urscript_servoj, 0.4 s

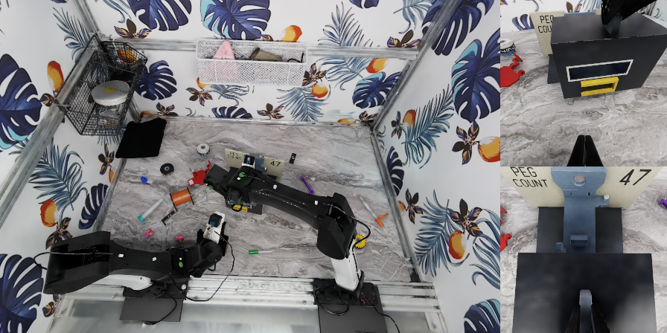R joints 61 116 104 -67 31 70, 284 30 160, 52 -10 -85, -20 -98 -1, 10. L joints -74 66 7 26 -47 -26, 187 101 87, 86 -34 -37, -37 -93 1, 0. Camera -144 17 936, 56 0 -83, 3 -100 2
servoj([1.0714, 2.0239, 1.8228, -1.1739, 0.5422, 1.2158]) # right
rq_move(228) # right
servoj([-1.2994, 1.1463, 0.1156, 0.4532, -0.8250, -0.4610]) # left
rq_move(255) # left

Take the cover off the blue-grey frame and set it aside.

servoj([1.0715, 2.0230, 1.8206, -1.1795, 0.5255, 1.2112]) # right
rq_move(255) # right
servoj([-1.3789, 1.6082, 0.1580, 0.9709, -1.0538, -0.4803]) # left
rq_move(74) # left
